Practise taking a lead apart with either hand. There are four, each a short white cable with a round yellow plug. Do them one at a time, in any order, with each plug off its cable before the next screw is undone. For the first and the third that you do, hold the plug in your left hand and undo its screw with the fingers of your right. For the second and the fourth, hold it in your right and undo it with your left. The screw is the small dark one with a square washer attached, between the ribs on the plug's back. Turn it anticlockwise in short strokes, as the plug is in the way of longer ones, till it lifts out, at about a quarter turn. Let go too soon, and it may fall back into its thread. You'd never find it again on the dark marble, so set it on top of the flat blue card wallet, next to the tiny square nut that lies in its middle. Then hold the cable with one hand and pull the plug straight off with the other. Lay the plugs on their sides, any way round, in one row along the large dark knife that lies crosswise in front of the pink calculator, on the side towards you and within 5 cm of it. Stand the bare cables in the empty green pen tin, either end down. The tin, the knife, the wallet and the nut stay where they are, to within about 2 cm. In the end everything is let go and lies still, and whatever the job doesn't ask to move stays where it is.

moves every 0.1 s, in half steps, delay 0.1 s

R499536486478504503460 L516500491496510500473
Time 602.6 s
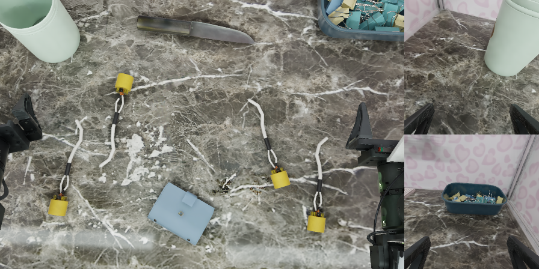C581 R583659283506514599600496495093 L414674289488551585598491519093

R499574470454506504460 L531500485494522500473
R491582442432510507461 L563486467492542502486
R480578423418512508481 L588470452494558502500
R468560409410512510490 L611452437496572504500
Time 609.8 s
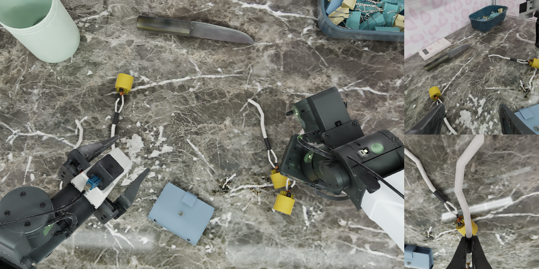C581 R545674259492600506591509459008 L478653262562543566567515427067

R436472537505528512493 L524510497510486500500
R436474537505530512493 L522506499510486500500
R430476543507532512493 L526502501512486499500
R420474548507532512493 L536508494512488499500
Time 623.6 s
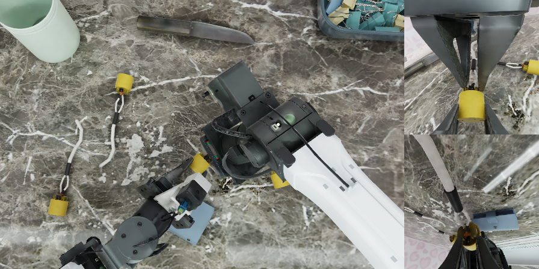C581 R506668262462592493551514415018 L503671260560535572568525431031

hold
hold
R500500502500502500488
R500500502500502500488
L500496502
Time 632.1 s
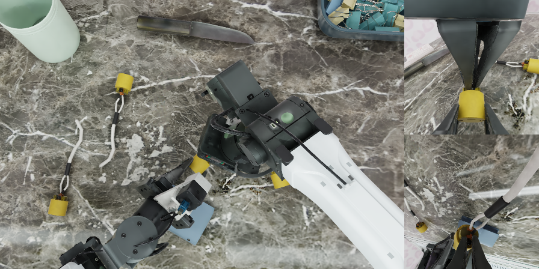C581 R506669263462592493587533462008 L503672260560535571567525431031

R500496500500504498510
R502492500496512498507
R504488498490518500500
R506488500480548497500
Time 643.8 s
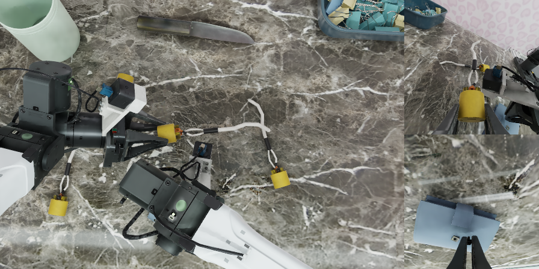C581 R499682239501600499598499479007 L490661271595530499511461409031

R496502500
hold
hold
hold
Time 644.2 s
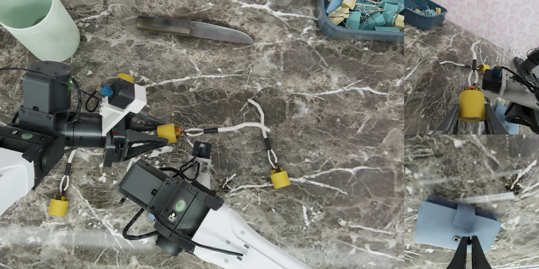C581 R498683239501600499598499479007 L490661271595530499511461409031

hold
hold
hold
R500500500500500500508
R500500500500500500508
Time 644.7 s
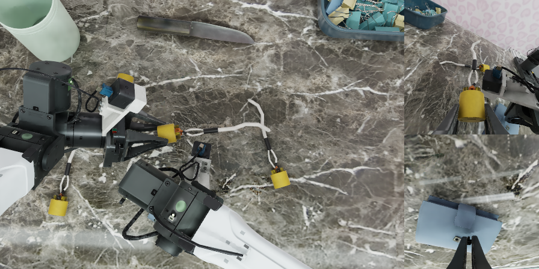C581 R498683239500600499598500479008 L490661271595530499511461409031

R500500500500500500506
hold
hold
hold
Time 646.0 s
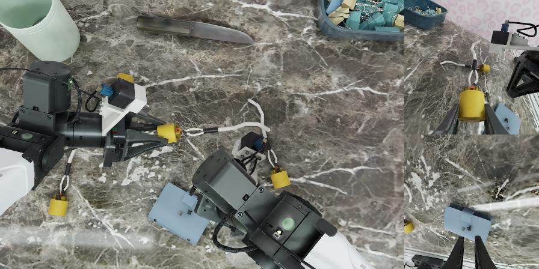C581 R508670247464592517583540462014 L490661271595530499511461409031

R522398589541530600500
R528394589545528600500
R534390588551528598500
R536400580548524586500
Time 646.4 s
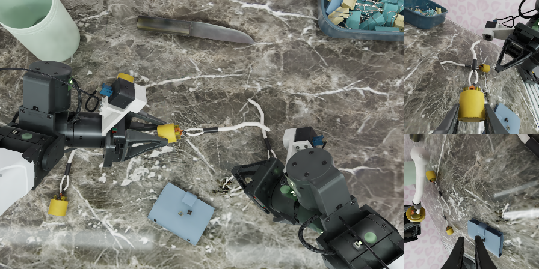C581 R519666257438568539550572452014 L490661271595530499511461408031

R537410572546520574500
R525426555537514554500
R516444539528508537500
R501448524523500523500
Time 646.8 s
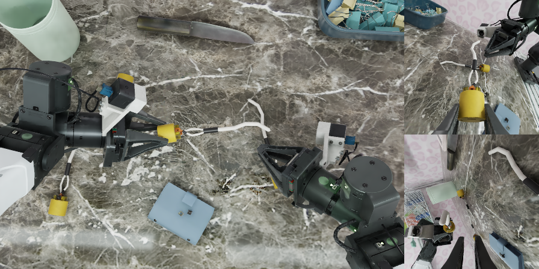C581 R528664265431545556519587454014 L490661271595530499511461408031

R497450518521498517500
R495452514521496513500
R496460510518496509500
R496464508516496507500
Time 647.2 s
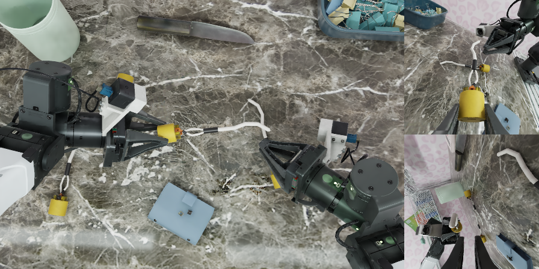C581 R528662267429539558513589456014 L490661271595530499511461408031

R498464508514496507500
R498468508512498505500
R498476504510498504500
R496482502508498502500
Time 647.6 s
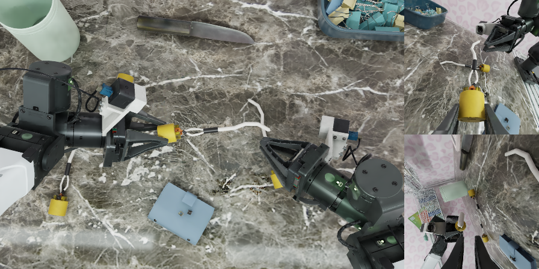C581 R528660267428536559512591460014 L490661271595530499511461408031

R498486502
R500492502
hold
hold
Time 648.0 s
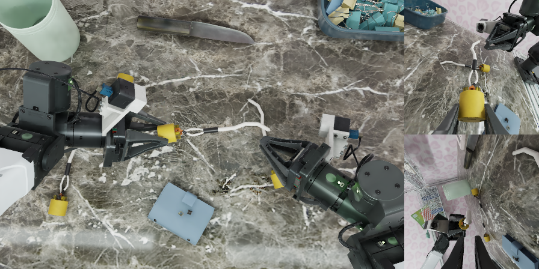C581 R528658267427533559511592462014 L490661271595530499511461408031

hold
R500500502500500500538
R500500502500500500538
R500498502500500500519
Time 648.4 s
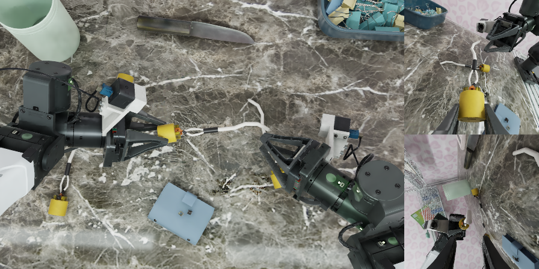C581 R528658267427533559511592462042 L490661271595530499511461408031

hold
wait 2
R494502508
R491506514
R483514527
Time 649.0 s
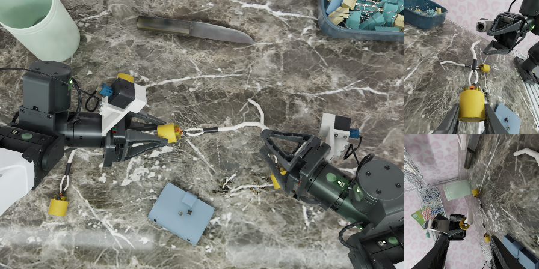C581 R528658268427533560511592463052 L490661271595530499511461408031

R480520533
R483516529
R483510525
R483506523
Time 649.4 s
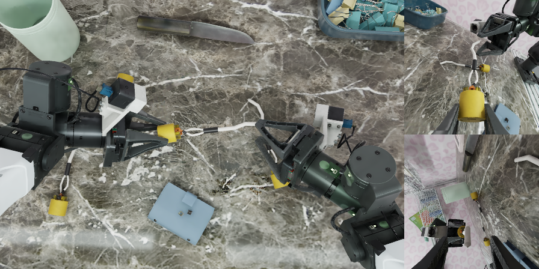C581 R527661272427534559511592462052 L490661271595530499511461408031

R483510523
R485512521
R487510517
R489510515
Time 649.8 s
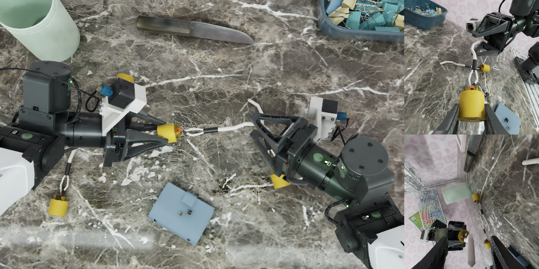C581 R524661275426533559512592463052 L490661271595530499511461408031

R487512515
R487514515
R488512511
R492510506
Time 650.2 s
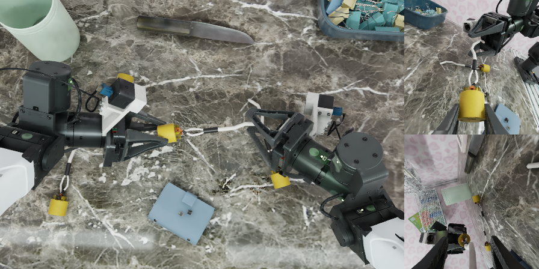C581 R523662277426533559512592463052 L490661271595530499511461408031

R494508504
R494510502
R494510502
R496510502
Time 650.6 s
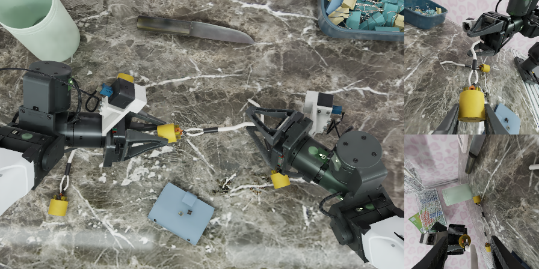C581 R523662278426532559511593464052 L490661271595530499511461408031

R496510500
R498504500
hold
hold
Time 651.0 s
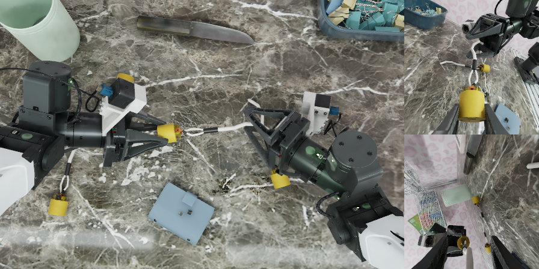C581 R522663278427533559511592462052 L490661271595530499511461408031

hold
hold
R500502500500500500460
R500502500500500500460
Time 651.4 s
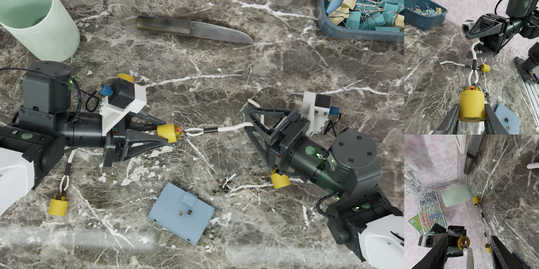C581 R522663278427533560511592462042 L490661271595530499511461408031

R500502500500500500467
R500502498500500498488
R500502498500500498495
hold
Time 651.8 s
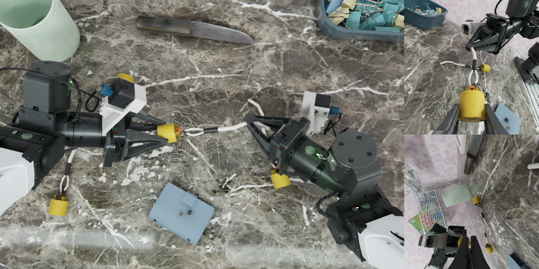C581 R522663278427533560511592463005 L490661271595530499511461408031

hold
R502502500 L496502496
R504500500 L492502494
R510500500 L482504491
R516500499 L471506489
R520500501 L463506486
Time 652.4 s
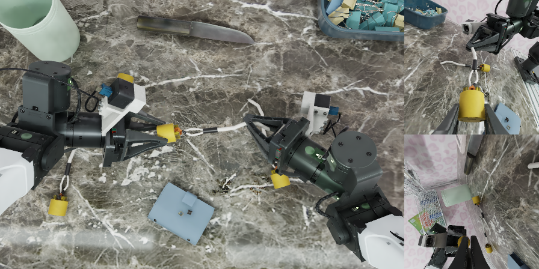C581 R522663278426533559511592463005 L489661271595530499511462408031

R524500503 L461504486
R528500507 L465504484
R530500509500506498496 L469500485
R520496503 L481496481500506498490
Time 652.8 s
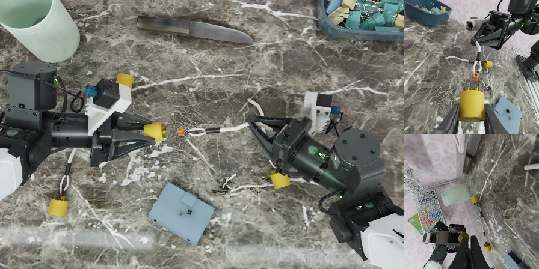C581 R524663278426533559511592462005 L483663272595531501514462409031

R516494499 L485492481500506496490
R514494497 L487488485500506496490
R512492497 L490486490502504496490
R512492495 L492484492502504496490
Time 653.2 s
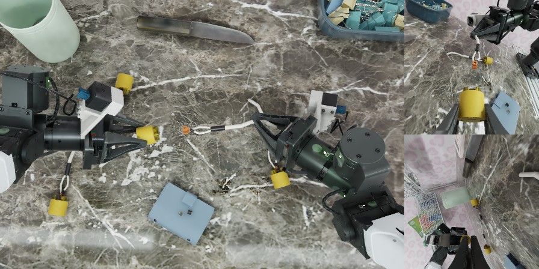C581 R526664279428534560511592462005 L480664271595532501514461409031

R510492496 L496486492502504494490
R508490496 L500486492500504494490
R506492494 L502486490500506494490
R506492494 L502486490500506494490
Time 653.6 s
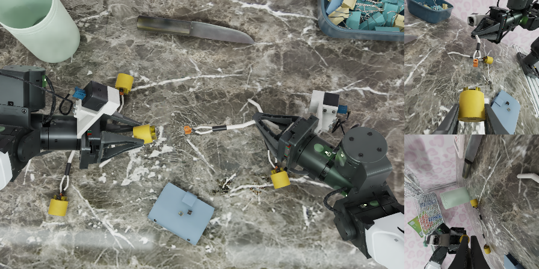C581 R526664279428534560512592462005 L479663271595532501514462409031

R506490496 L504488490500504494490
R506494496 L502490490500504494490
R504498494 L502492492
R502504494 L502494492
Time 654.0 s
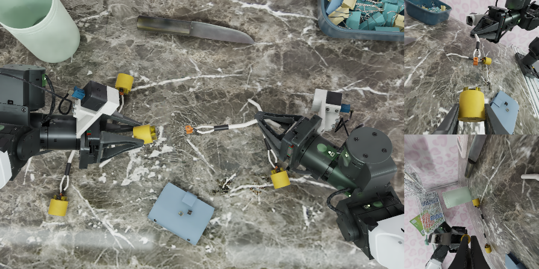C581 R527662279427533560511592463005 L480662271595531500513462408031

R500506496 L500496494
R500504498
hold
hold
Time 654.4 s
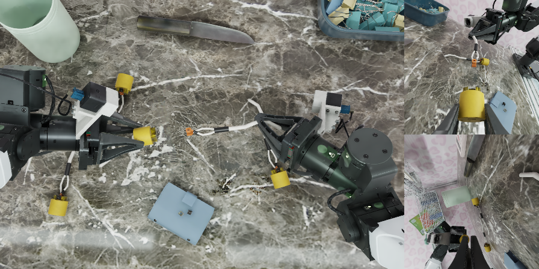C581 R527662278427533559511592463005 L480662270596530499511461408031

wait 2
R508492502504500504496 L501502524502488508490
R516484503510498506496 L502506546505476514490
R547476512517500511496 L508514580507456522490
R571468519523500513496 L511520606507438530490
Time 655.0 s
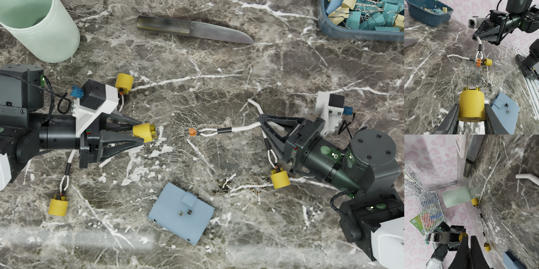C581 R529663278427532560510592463005 L479662273595532504517462409031

R589472524525504515496 L518528623510424538490
R591480524523504513496 L518530635512414541490
R567496515514504509496 L515532641514408543490
R547500510510502506496 L507538646514404543490
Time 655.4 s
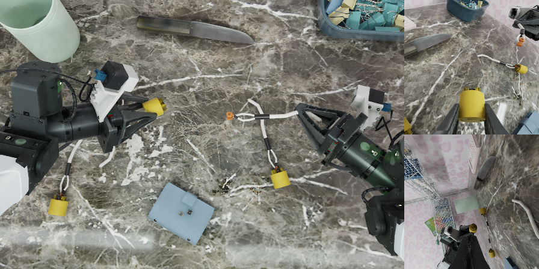C581 R546660283430522568502596471005 L483668285582548530547470417031

R518498505506498504496 L509546650516406541490
R502498502504496504496 L509550650516410539490
L512554632518422533490
L513552615517434527490
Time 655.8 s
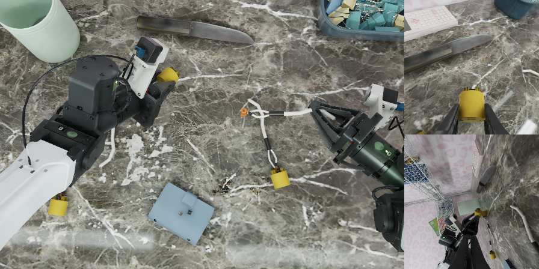C581 R550660283430519569500596474005 L489676302555562556577487438031

R500504502 L506546590515450517490
R500504502 L505540570514462509490
R500504502 L498528548512474505490
L502518538512480501490
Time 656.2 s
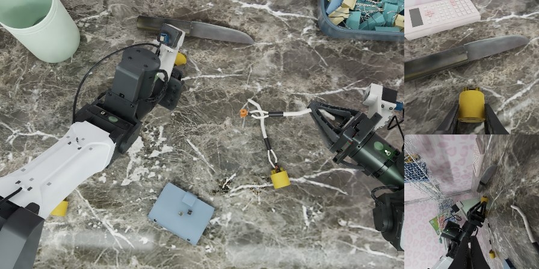C581 R549660283429518568500597474005 L492686312538566565588497452031

L503510530512484499490
L505510524510486500490
L503510520508488500490
L503510518506488502490
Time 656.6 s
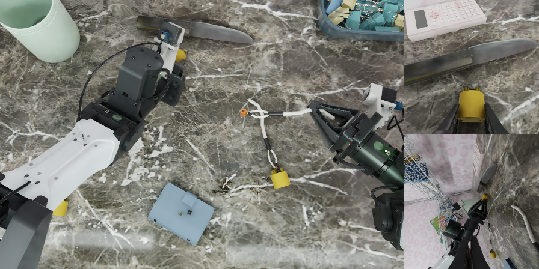C581 R549660284429518568499597474005 L492686314536564568589498454031

L503510518506490502490
L503510518506490502490
L501510514504490502490
L496510506502492502490
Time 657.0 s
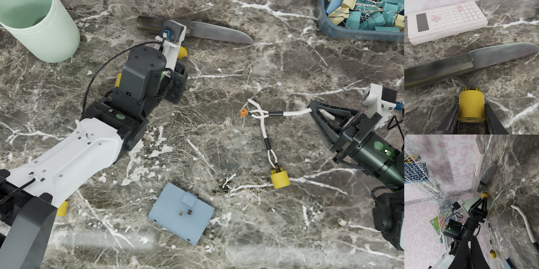C581 R549660284429518568499597474005 L493686316535562570590499456031

L496510500
L494510498
L496510498
L496510496
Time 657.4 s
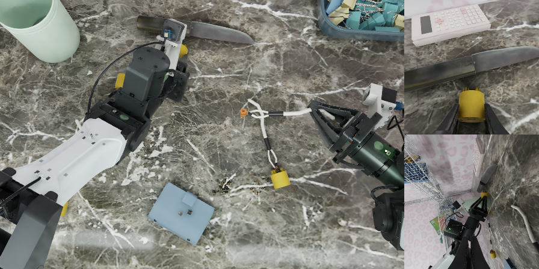C581 R549660284429518568499597474005 L493686316533561572591500459031

L496510496
L496510496
L496510496
L496510496
L496508496
L496508496
L496508496
L496508496
L498508496
L498508494
L498508494
L498508496
L498508496
L498508496
L498508496
L500508494496500500514
L500508494496502500514
L500506496498502500513
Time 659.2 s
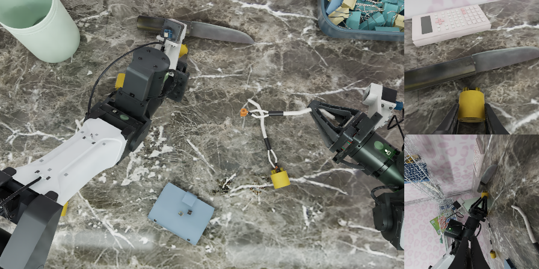C581 R549660284429518568499597474005 L492688316532563571591500459037

L504484506506502496500
L506480506506502496500
L506480506506500496500
L504472502504500498500
L500466496502500498500
L495430484500498494500
L491396470498496490500
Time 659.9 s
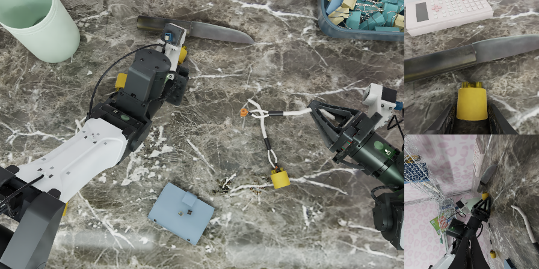C581 R549660284429518568499597474005 L492690314531565569591500459043

L508360452492488466500
L532334446491480440500
L555338441486476419500
L573360436482474409500
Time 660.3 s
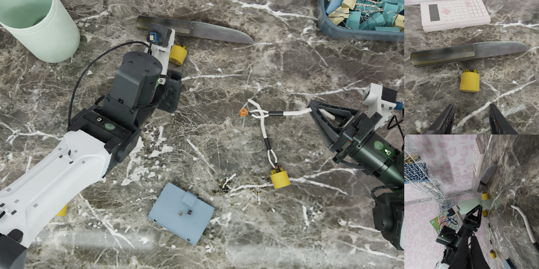C581 R549660284429518568499597474005 L490677306534567566593486466043

L577384436477474403500
L577392440475472401500
L578386446479472397500
L578374452483470393500
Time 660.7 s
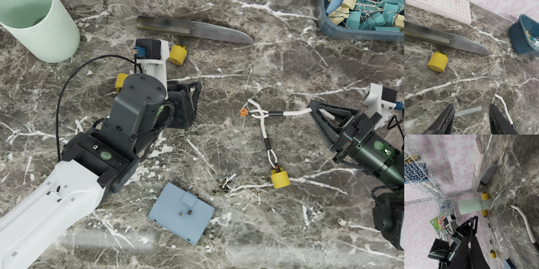C581 R549660284429518568499597474005 L500669294549561562584448485043

L578372452485470389500
L576374452485470387500
L574384452485470387500
L572388451485470389500
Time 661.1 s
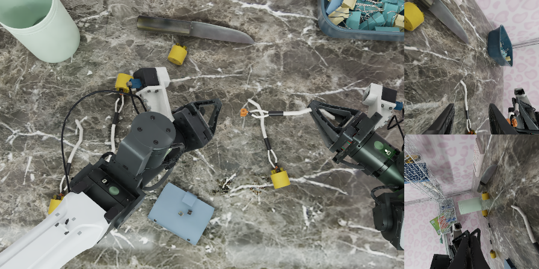C581 R549660284429518568499597474005 L510664283563548562555417508043

L564400453487472400500
L556412459490474410500
L541430474495482432500
L529452485498486452500
